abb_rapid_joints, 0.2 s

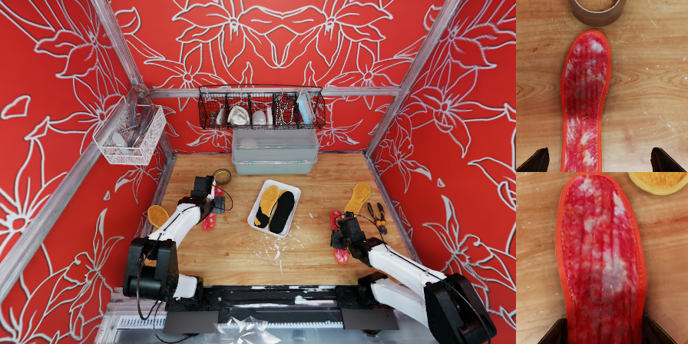R joints 19 60 16 -17 17 25, 223 -280 17, 53 -11 -84, -21 -98 -1, 58. L joints -6 81 49 -25 -2 -2, 347 273 99, 54 -2 -84, -5 -100 -1, 80. Camera -133 76 886, 64 0 -77, -1 -100 0
T_ROB_R: MoveAbsJ [19.3,60.0,16.3,-17.4,16.6,25.3], vmax, fine, tool0;
T_ROB_R: g_MoveTo 57.9;
T_ROB_L: MoveAbsJ [-6.4,80.6,48.8,-25.0,-2.1,-2.2], vmax, fine, tool0;
T_ROB_L: g_MoveTo 80.0;

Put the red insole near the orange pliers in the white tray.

T_ROB_R: MoveAbsJ [20.9,53.1,29.1,-40.0,16.5,28.3], vmax, fine, tool0;
T_ROB_R: g_MoveTo 45.7;
T_ROB_L: MoveAbsJ [0.6,78.8,47.3,-26.9,2.8,4.6], vmax, fine, tool0;
